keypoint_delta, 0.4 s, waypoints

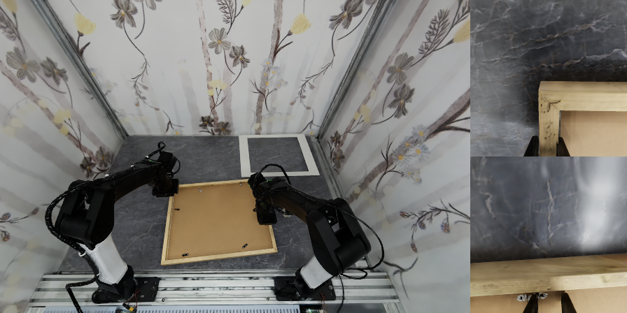R 125 773 295, 3 100 -4, 7 -4 -100, 16. L -288 774 414, -2 99 13, 99 0 10, 13. Camera 803, 0 77 64, 100 -1 0

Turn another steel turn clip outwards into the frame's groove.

R502480497488496520488503529 L500500500487500498513500501
